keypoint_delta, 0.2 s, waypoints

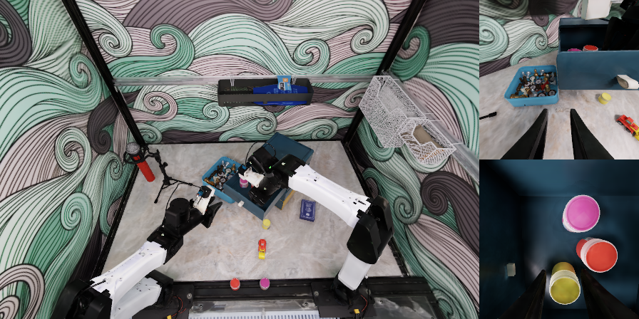R 59 695 424, -26 94 22, 63 -1 77, 50. L -97 713 408, 60 34 73, 77 1 -63, 32. Camera 871, -1 76 65, 100 1 0

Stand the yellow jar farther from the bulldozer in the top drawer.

R502497499497500496502500503 L500500500504499497497499503
